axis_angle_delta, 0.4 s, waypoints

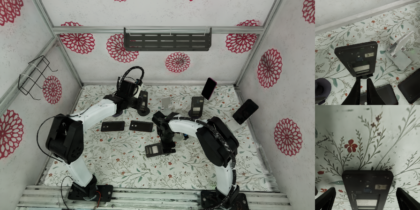R 248 -33 23, -3 11 -99, -96 -27 0, 92. L 447 122 164, 67 -23 -71, -37 -93 -4, 10. Camera -148 -35 867, 63 5 -78, 6 -100 -2

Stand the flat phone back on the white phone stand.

right position: -0.2 0.0 -0.9; rotation: 0.88 0.47 0.02 0.3; gripper: 9.3
left gripper: 1.0
